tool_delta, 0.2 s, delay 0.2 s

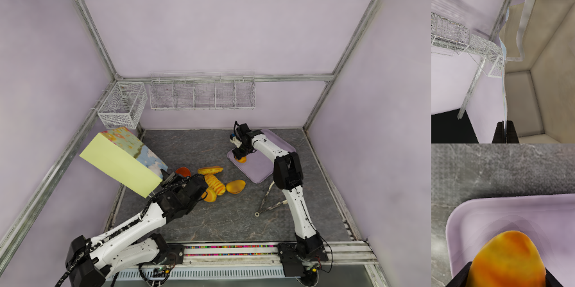R 141 863 620, -17 96 24, 81 0 58, 58. L -212 616 357, -62 8 78, -69 43 -59, 3. Camera 900, 0 77 64, 100 0 0

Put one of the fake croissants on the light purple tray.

R496500512500499501523 L500500500500500500497
